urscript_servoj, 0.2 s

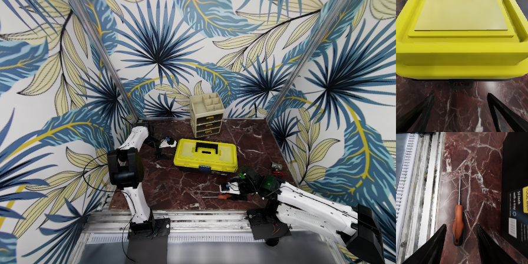R joints 45 54 28 -36 -21 -37, 113 -107 77, 5 56 -83, 100 -6 1, 53. L joints 1 119 98 -81 43 108, 359 197 121, -15 -69 -71, -98 21 0, 90. Camera -28 79 797, 62 -7 -78, -9 -100 2
servoj([0.7777, 0.9357, 0.4942, -0.6359, -0.3636, -0.6402]) # right
rq_move(112) # right
servoj([0.0259, 2.0747, 1.7087, -1.4050, 0.7527, 1.8779]) # left
rq_move(11) # left

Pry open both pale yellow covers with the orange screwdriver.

servoj([0.7677, 0.9385, 0.4849, -0.6546, -0.3721, -0.6575]) # right
rq_move(114) # right
rq_move(14) # left
